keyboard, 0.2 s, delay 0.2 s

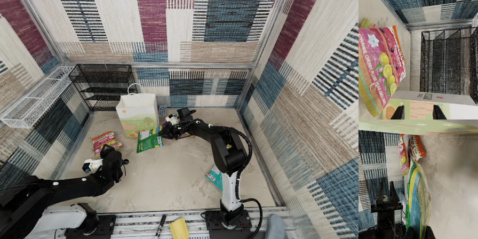R -100 658 491, -90 44 0, 44 90 4, 11. L -370 663 405, -55 18 82, -1 -98 20, 29. Camera 807, 1 73 68, 100 -1 0

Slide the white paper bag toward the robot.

R> d26 r11 w3 i8 q3 l8 x3 L> d2 r12 w7 k2 e2 j2 z14
